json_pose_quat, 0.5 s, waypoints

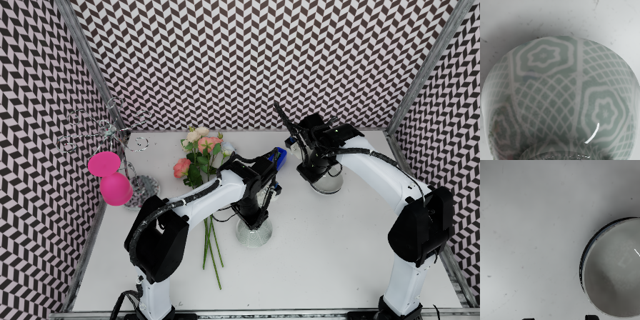R 391 -134 167, 29 1 -96, 62 -76 18, 25. L 269 49 99, 2 -13 -99, -80 -60 7, 46. Camera -111 82 873, 62 0 -78, -1 -100 -1
{"right": {"position": [0.391, -0.134, 0.167], "rotation": [0.048, 0.928, 0.344, 0.138], "gripper": 0.025}, "left": {"position": [0.269, 0.049, 0.099], "rotation": [0.055, 0.894, -0.443, 0.035], "gripper": 0.046}}

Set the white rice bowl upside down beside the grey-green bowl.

{"right": {"position": [0.387, -0.165, 0.151], "rotation": [0.168, 0.911, 0.373, 0.062]}, "left": {"position": [0.261, 0.066, 0.097], "rotation": [-0.003, 0.897, -0.442, -0.002], "gripper": 0.000}}
